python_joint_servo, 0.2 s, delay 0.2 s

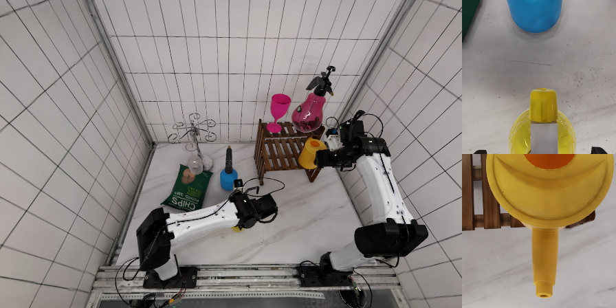R joints -4 91 103 -74 -2 -4, 362 -321 290, 47 0 -88, 2 -100 1, 75. L joints -67 94 78 -63 -35 -71, 220 38 174, 58 8 -81, 14 -99 0, 64. Camera -117 84 894, 65 -2 -76, -1 -100 2
right.servo_j([-0.078, 1.581, 1.801, -1.298, -0.038, -0.077])
right.gripper.move(0.075)
left.servo_j([-1.169, 1.639, 1.362, -1.105, -0.613, -1.247])
left.gripper.move(0.064)

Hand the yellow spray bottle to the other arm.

right.gripper.move(0.076)
left.servo_j([-1.154, 1.641, 1.356, -1.074, -0.600, -1.228])
